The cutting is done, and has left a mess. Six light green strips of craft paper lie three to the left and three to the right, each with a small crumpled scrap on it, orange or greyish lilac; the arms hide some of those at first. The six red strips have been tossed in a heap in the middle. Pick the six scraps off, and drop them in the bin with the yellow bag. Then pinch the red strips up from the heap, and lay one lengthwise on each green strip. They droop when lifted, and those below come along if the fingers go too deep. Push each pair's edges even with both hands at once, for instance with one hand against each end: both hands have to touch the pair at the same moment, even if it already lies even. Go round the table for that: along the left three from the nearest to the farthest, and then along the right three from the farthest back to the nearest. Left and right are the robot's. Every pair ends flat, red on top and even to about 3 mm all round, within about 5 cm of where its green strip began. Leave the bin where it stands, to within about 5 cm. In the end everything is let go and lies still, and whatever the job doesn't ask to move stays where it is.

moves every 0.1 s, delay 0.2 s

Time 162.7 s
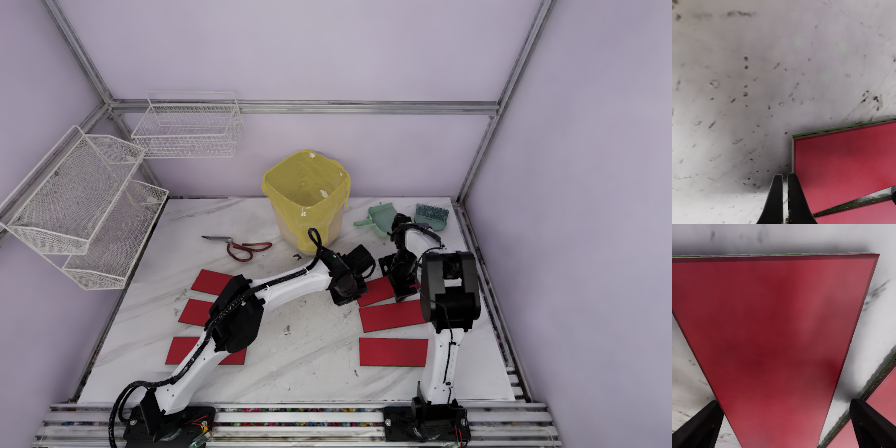C551 R546725368488599492531496405091 L517726361524595518592472528000

R497467516511500502500 L496439479499505501500
R497464515509500501500 L496444471499506502500
R500469501504503501500 L496454464498507503500
R503471489502506501500 L495460464498506503500
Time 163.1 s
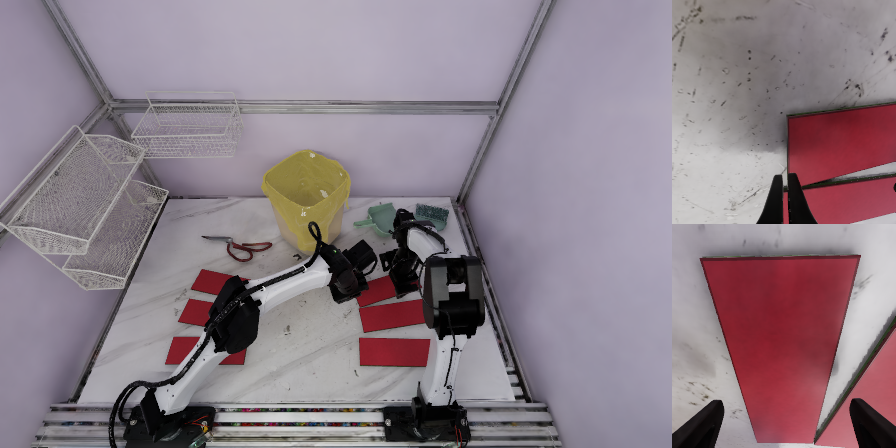C551 R546719369488599498531502405091 L517719359522596516593474527000

R505476477502507501500 L494467468498506503500
R505484471501507501500 L494472473499505502500
R506493469500507501500 L493476477499504502500
R507499472500507501500 L493479478499504501500
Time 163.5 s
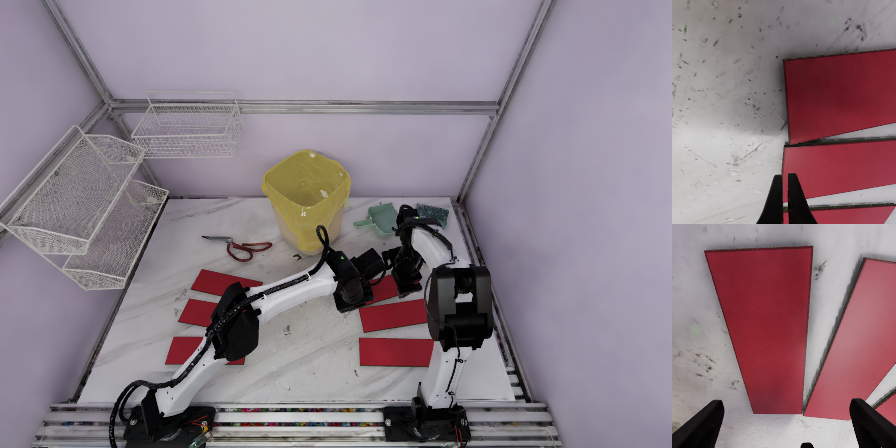C551 R547711364488599499528502404091 L519717350519597512595478521000

R507504474501507501500 L491484482499504502500
R507506476502507501500 L491487486500504501500
R505504489503505501500 L492482491
R503510499504506501500 L493483493501503500500
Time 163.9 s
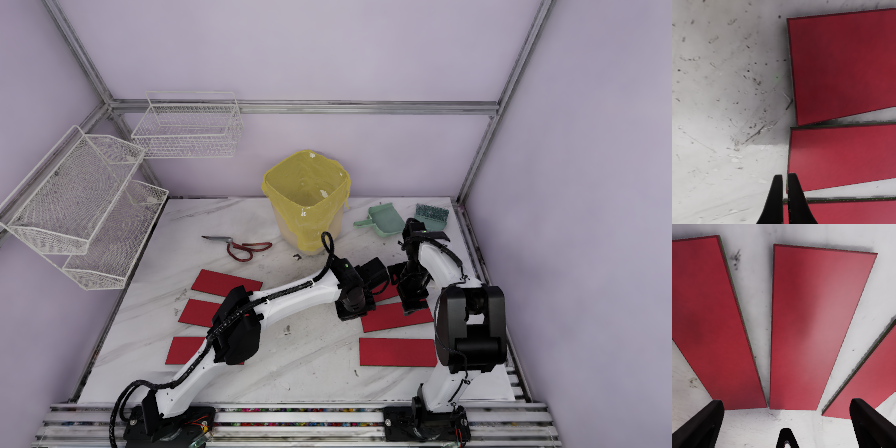C551 R549711348488599494522497403091 L519720344517598510597482518000

R502515505504506500500 L494480494501503499500
R502519502503507500500 L495480494501503499500
R502512506504505501500 L494480494501503499500
R501510512506504501500 L493483494501503500500
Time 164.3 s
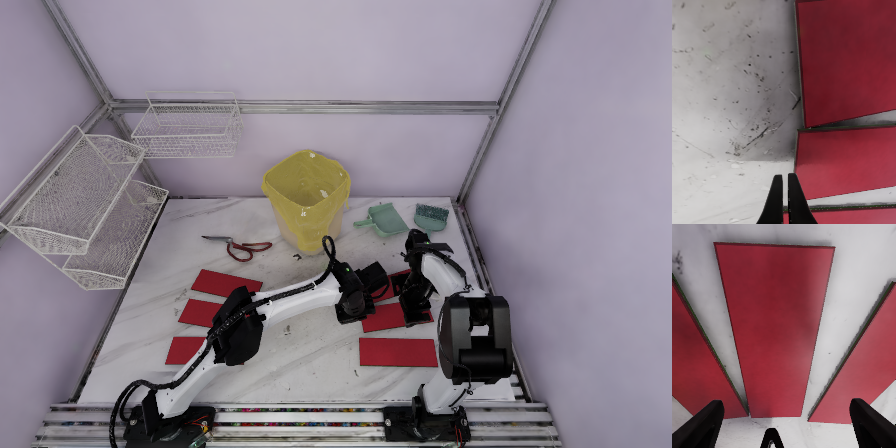C551 R550715343488599492518494402091 L519722344516598509597482518000

R501509516507503501500 L493486494
R500511515506502500500 L493487495
R500511514506502501500 L493487495
R500512513505502501500 L493487496
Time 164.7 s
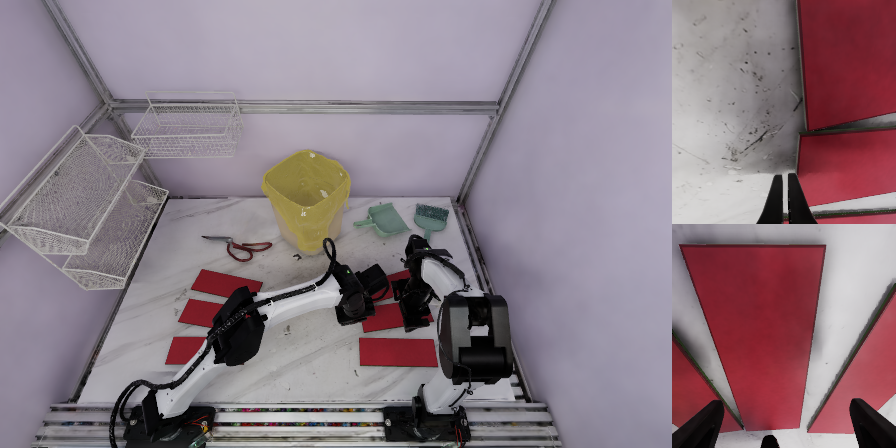C551 R550718343488599493516495401091 L519724343516598509597482517000

R500513512504502500500 L493488496
R500513512504502500500 L493488496
R500512512504501500500 L493487496
R500510511503501500500 L493487496
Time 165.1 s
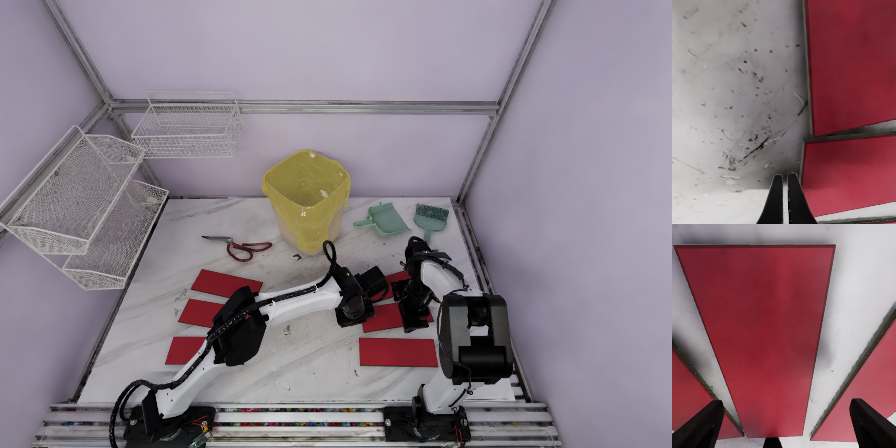C551 R550720344487599495516497401091 L519726343517598510597482517000

R500508511 L493487496
R501507511 L492487496
R501507510 L492487496
R501507510 L493487496
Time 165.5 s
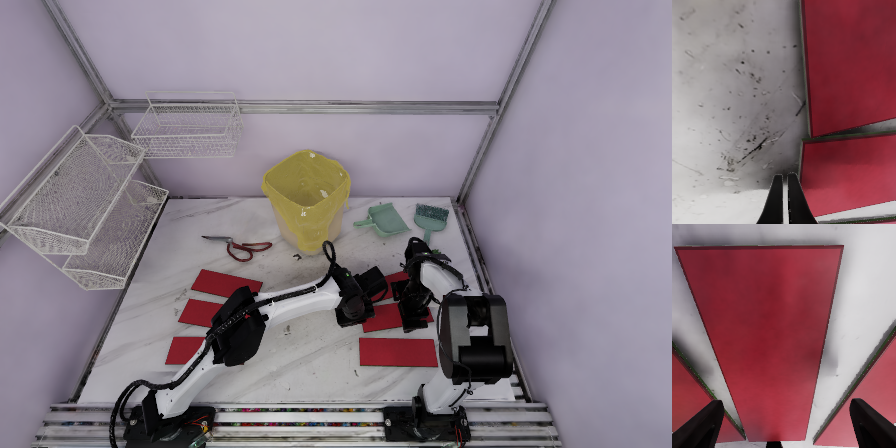C551 R550720344487599496515498401091 L519726343518598510597481516000

R500506509 L496488498
R500503507 L498490499
R500500505 L499494500
R500499502 L500498500
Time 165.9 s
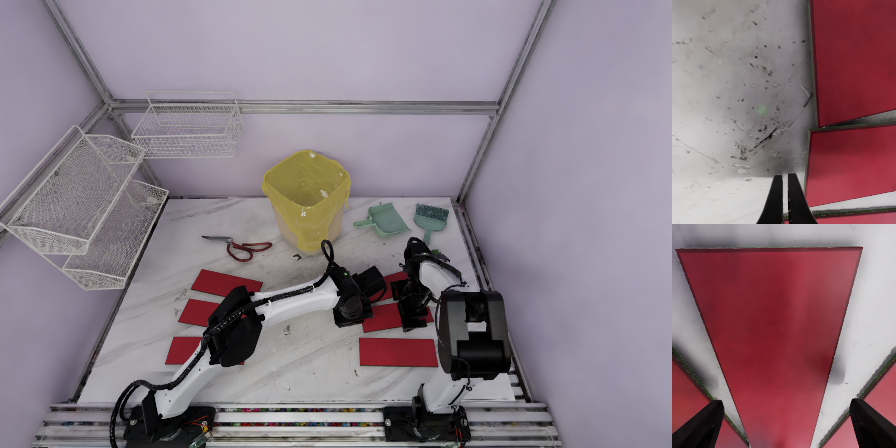C551 R550722346487599497515499401091 L517723342517598510597482515000

hold
hold
hold
R500502500500500500496 L502502501
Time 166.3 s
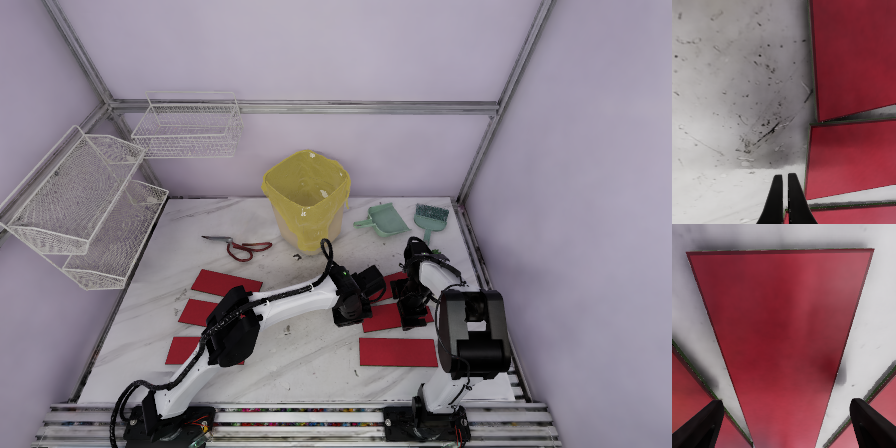C551 R550722346487599498515500401091 L517723342516598509597482515000

R501505500 L503505501
R501508500 L503508501
R501511500 L504510500
R501512498 L504512501
R501510497 L503513500
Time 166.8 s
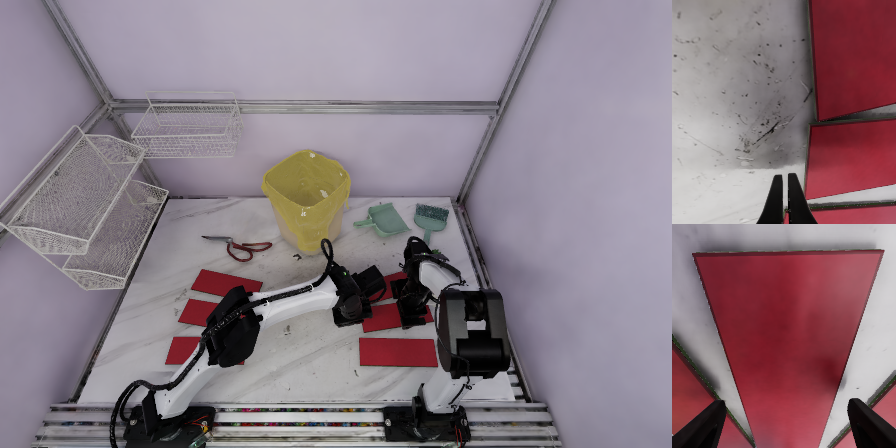C551 R550723347487599499515501401088 L517723342516598510597482515000

R501506497 L502513500
R501504497 L501513500
R501503497 L500512500
R501503496 L500512500
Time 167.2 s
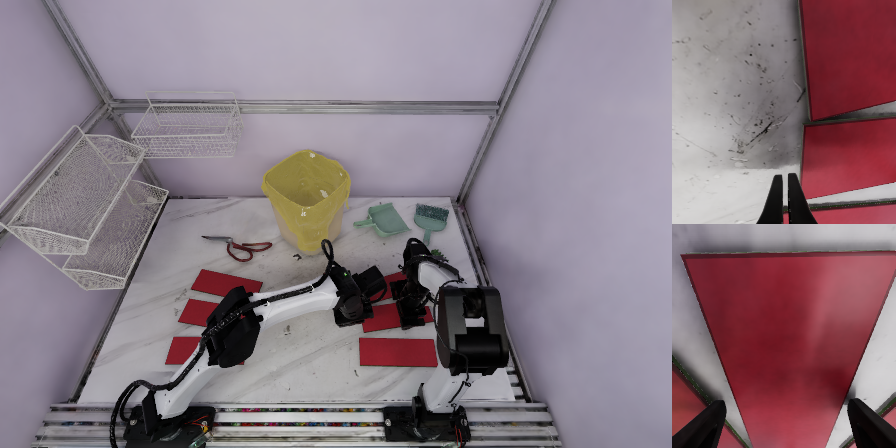C551 R550725347488599499515501401088 L518723342518598510597481514000

R501503496 L500512500
R501503496 L500512500
R500502497 L499511500
R500501498 L499511500
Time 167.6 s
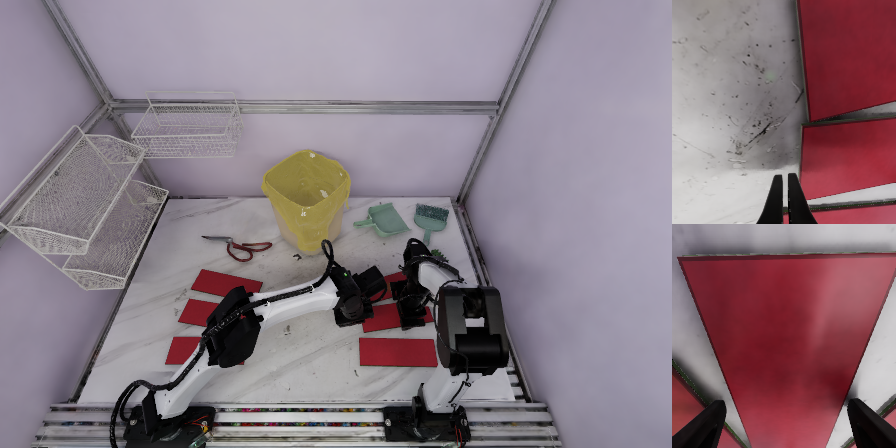C551 R550725347488599499514501401088 L518723342518598511597481514000

L499510499
L498509499
L498505499
hold
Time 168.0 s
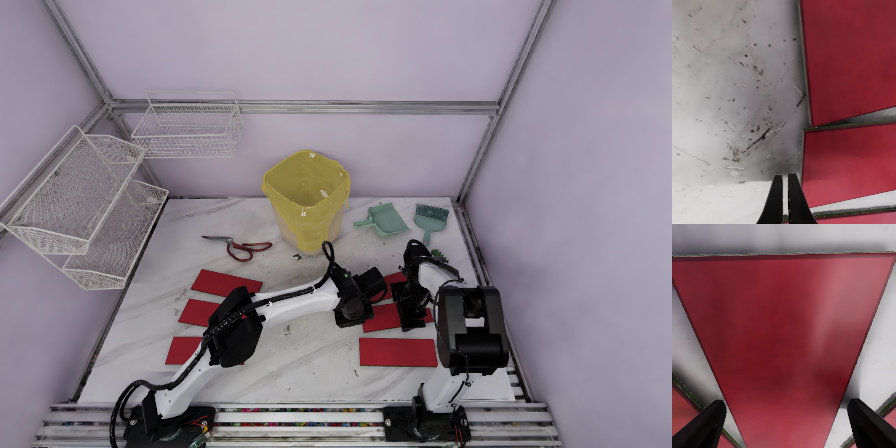C551 R550726346487599498514500401088 L518725342517598510597481514000

hold
hold
R500500500500500501484 L501499500
R500500500500500501484 L503499501
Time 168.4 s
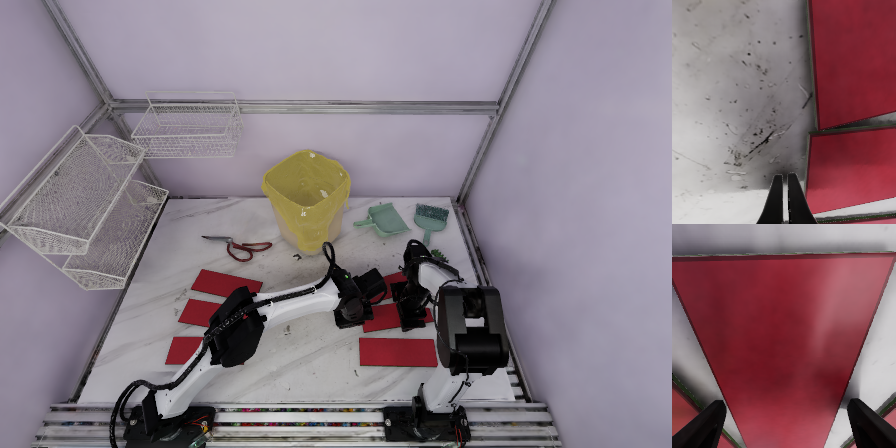C551 R550726346487599498514500401088 L518726342517598510597482514000

R500500500500500500491 L505499501
L506499501
R500499500 L507499501
R500498500 L506499500
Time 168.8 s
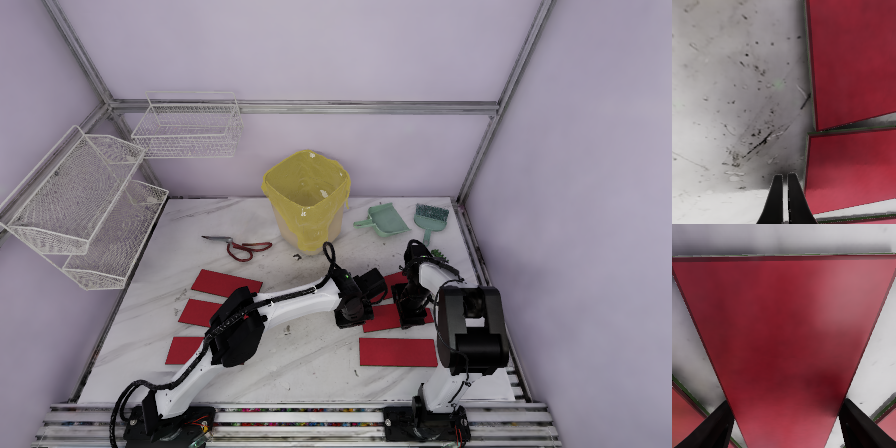C551 R550726346487599498514500401074 L519726342517598510597482514000

L506499500
L506499500
L504499500
L504499500
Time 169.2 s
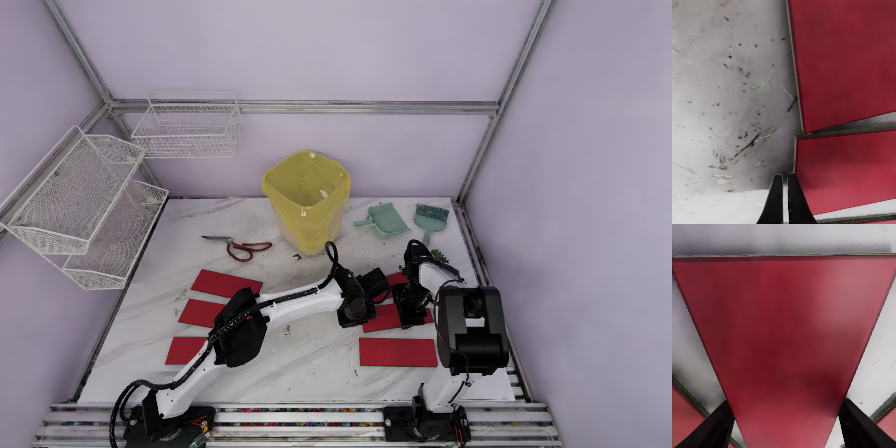C551 R550726346487599498514500401074 L520726343517598510597482514000

L504499500
L504499500
L504499500
L504499500
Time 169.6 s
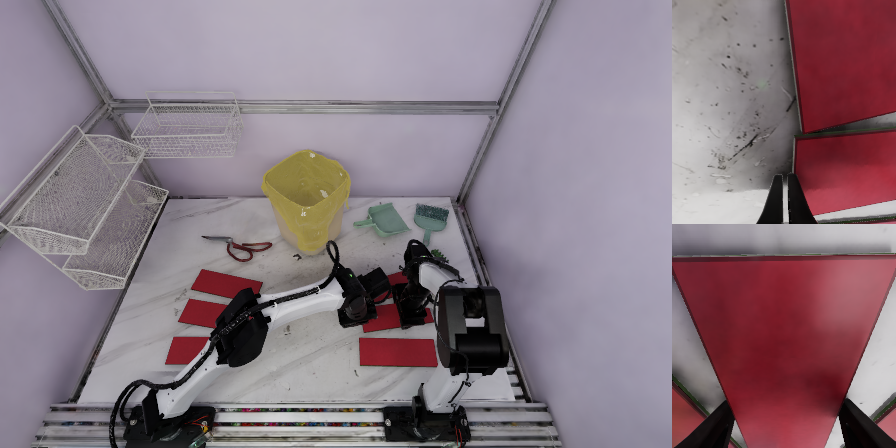C551 R550726346487599498514500401074 L520726343516598510597482515000

L503499500
L503499499
L503499500
L503499500
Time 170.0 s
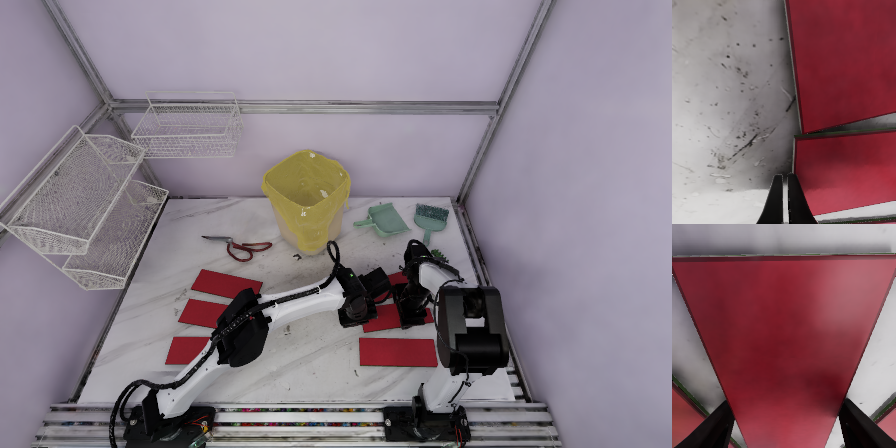C551 R550726346487599498514500401074 L520726343516598510597483515000

L503499500
L503499500
R499499501 L502499500
R499499502 L502499500
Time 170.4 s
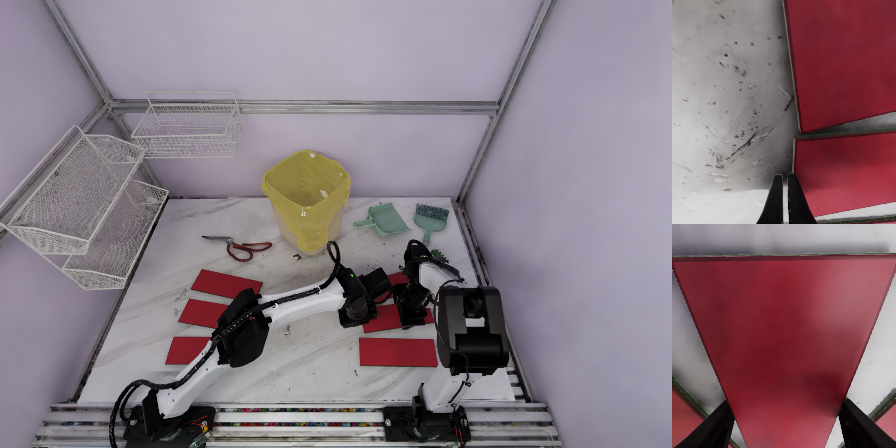C551 R551726346488599497514499401074 L521726343516598510597483515000

R499499502 L502499500
R499499502 L502499500
L502499500
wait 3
L495494500
L489490499
R499499501501500501513 L487482498
R499499501501500501513 L485475497
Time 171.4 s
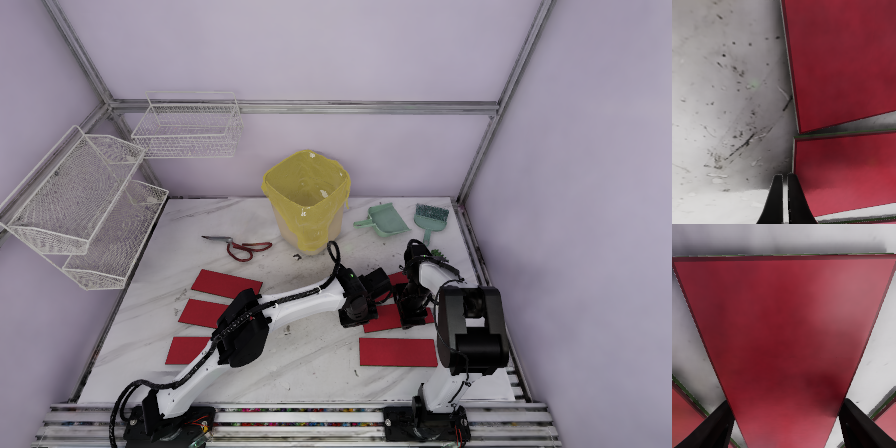C551 R551725346488599497514499401073 L521726343516598510597482515000

R499498502502500501509 L484468497
R500497502 L484461498
R500488506506500500500 L484454492500502501500
R500480509510500500500 L486448487500504500500
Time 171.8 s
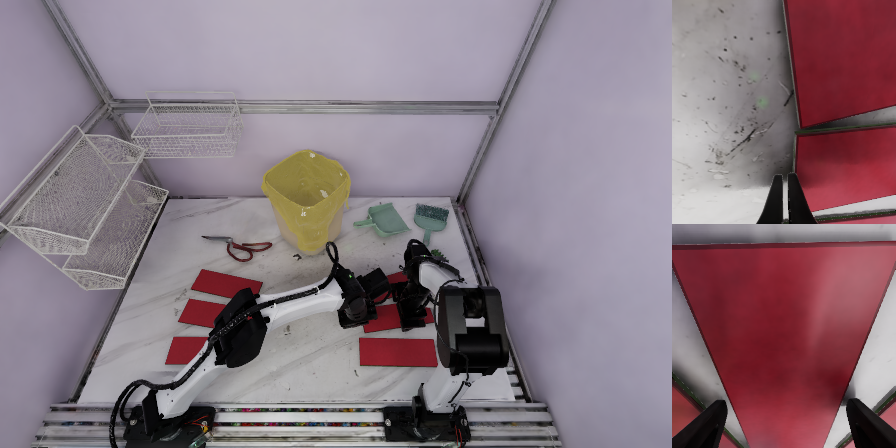C551 R550725346487599497514499401086 L521725342517598510597481515000

R501470509509500500500 L486448478500505500500
R501465507506500500500 L487450471501507500500
R500471490500503500500 L487460467501508501500
R500478473497506499500 L484472466500507502500
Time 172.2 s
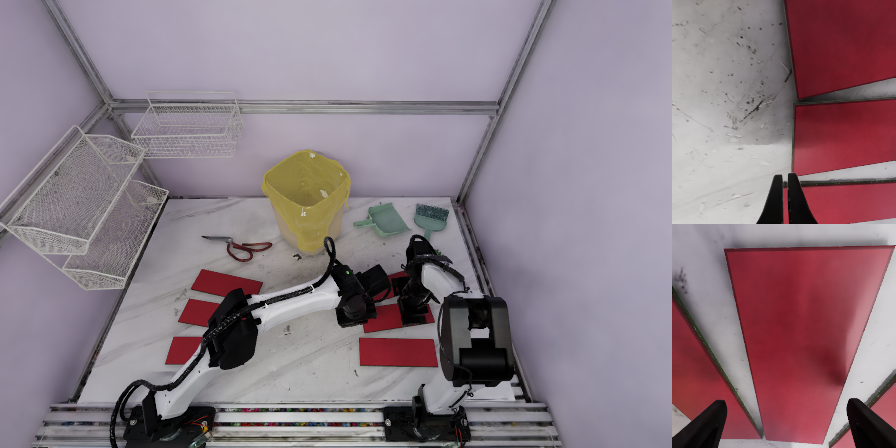C551 R550719349487599506514508401086 L520717339519598509597480513000

R499488457494507499500 L482485470500506504500
R499496450493508499500 L482492474500506503500
R499504448492507500500 L485494479501505502500
R498506450493507500500 L487493481501505500500
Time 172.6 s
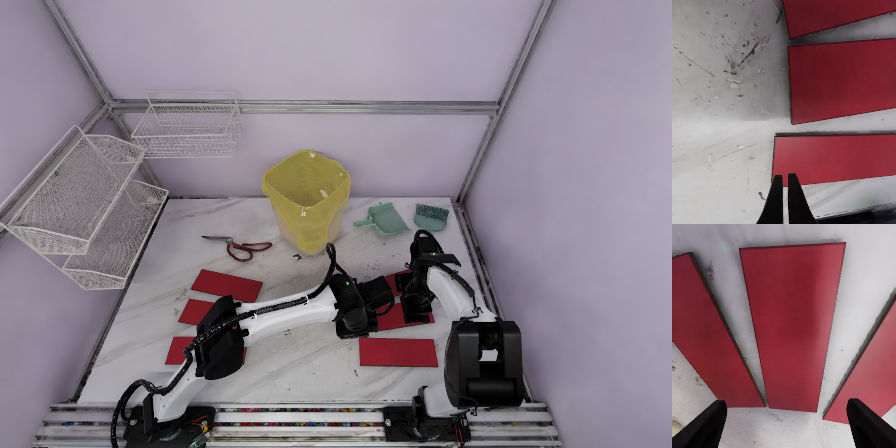C551 R550710342486599509510510401086 L519713327518598507598482505000

R498508452493507499500 L491493488502505499500
R498510454494507499500 L491494492502505499500
R499510466494506499500 L492491497502503499500
R500516473494507499505 L491491498502503499500
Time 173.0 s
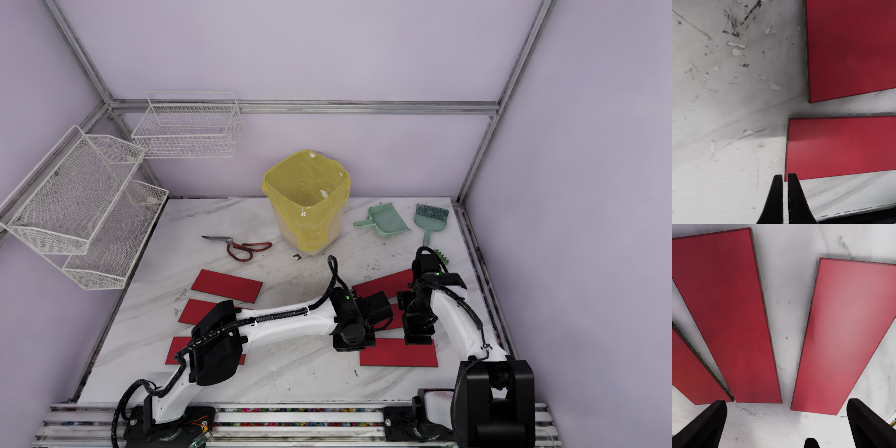C551 R549710330486599506505507400086 L518717322517598506599483501000

R500519478494507499505 L491490498502503499500
R500522478494507499500 L491491497502504499500
R500520486496506499500 L491492498502503500500
R500518494498504499500 L491493499502503499500
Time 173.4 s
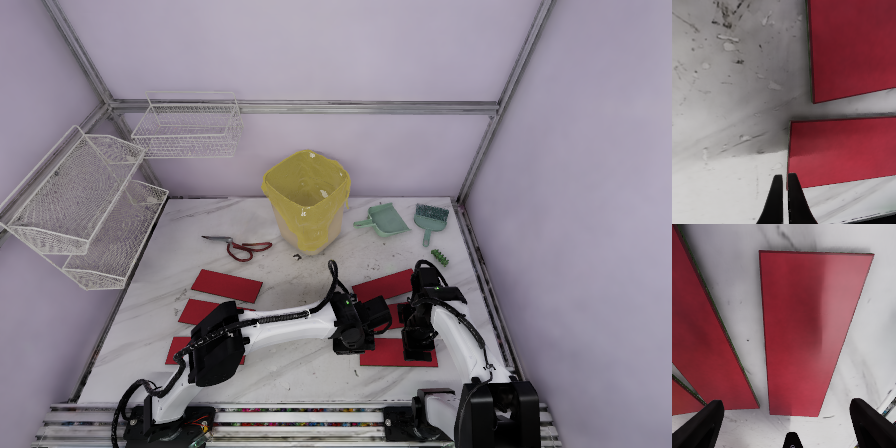C551 R548714321486599502500502400091 L517720321518598506598482500000

R501517498499503499500 L491493500
R501517497 L490494500
R501518496 L492492501
R501518496 L492492501
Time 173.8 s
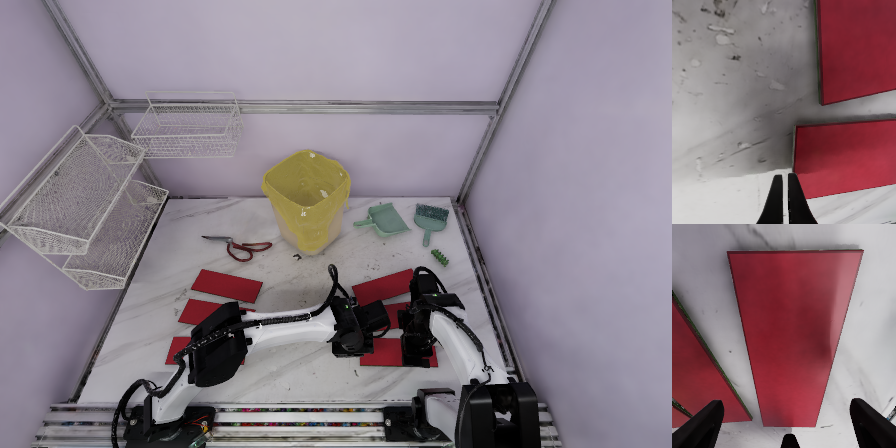C551 R548717321486599502497502400091 L517723320518598506598482499000

R501517496 L491494501
R501514496 L490493500
R501511496 L490491500
R501509495 L490490500
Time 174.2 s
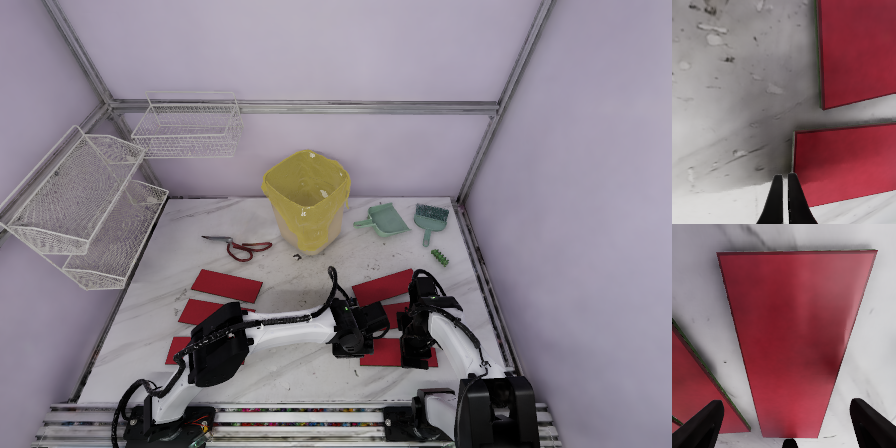C551 R548720321486599502497502400091 L518725321520598506598480498000

R501509494497501499500 L489490500
R501509493497501499500 L488490500
R501509493497501499500 L489489500
R501507494497501499500 L492489501
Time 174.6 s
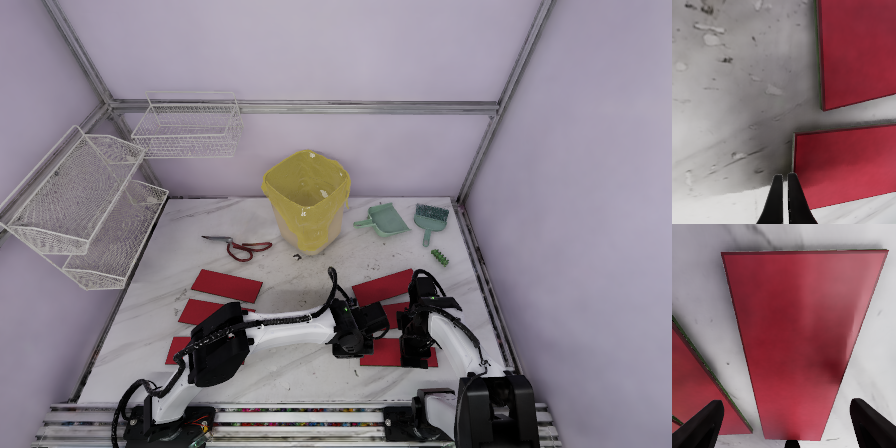C551 R548721321486599503497503400091 L517725320519598506598481497000

R501503497 L495492501
R501501500 L496498501
L497503500
L498504501
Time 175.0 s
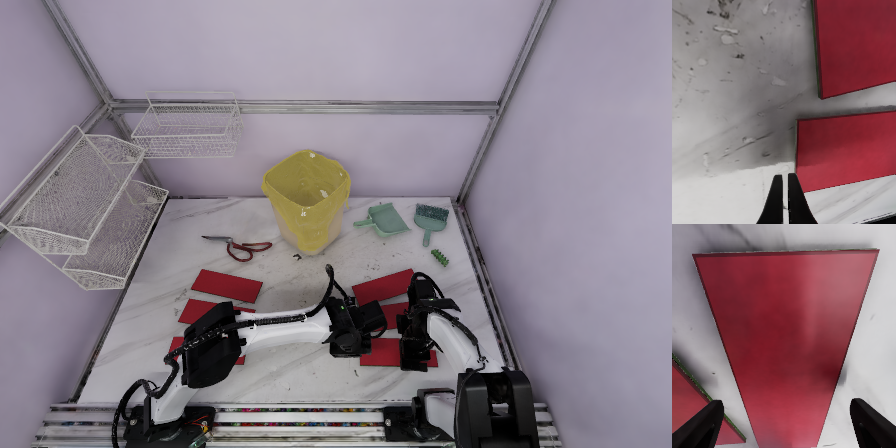C551 R548722320486599501496500400091 L516721320520598507598480496000

L499503501
L499503501
L500503501
L500503500
